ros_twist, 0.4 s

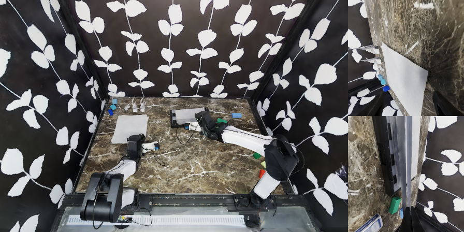R 402 -77 144, 78 -2 -63, 63 5 78, 1. L 320 291 63, 80 2 -60, -60 1 -80, 66. Camera -134 115 885, 62 -2 -79, -2 -100 2

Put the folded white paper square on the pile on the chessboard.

right_twist: {linear: {x: 0.113, y: 0.016, z: -0.022}, angular: {x: -0.01, y: -0.01, z: 0.00}}
right_gripper: {position: 0.000}
left_twist: {linear: {x: -0.001, y: 0.009, z: -0.036}, angular: {x: 0.01, y: -0.07, z: -0.03}}
left_gripper: {position: 0.067}
